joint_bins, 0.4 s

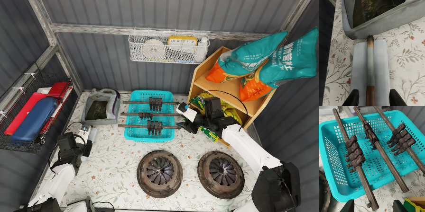R joints 18 96 76 -25 -32 -39, 399 -76 207, 39 70 -60, 91 -39 14, 46. L joints 21 65 27 -1 4 30, 309 406 100, 74 20 -65, -4 -94 -33, 37. Camera -47 17 871, 62 2 -78, 6 -100 2

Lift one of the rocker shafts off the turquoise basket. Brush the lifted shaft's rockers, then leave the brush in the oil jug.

134 166 182 82 118 95 117 128 128 128 127 128 128 105
